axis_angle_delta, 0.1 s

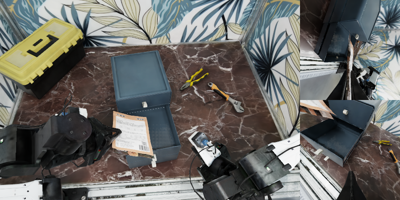R 91 -156 156, 70 43 -57, 60 -79 15, 0. L 114 76 265, 47 -62 -63, 42 -48 78, 6. Camera -121 1 777, 55 -4 -83, -7 -100 0

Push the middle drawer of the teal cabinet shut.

right position: -1.8 0.2 -0.8; rotation: 0.82 -0.38 -0.42 14.6
left position: 0.0 0.0 -0.4; rotation: 1.00 -0.07 0.06 1.4; gripper: 0.0
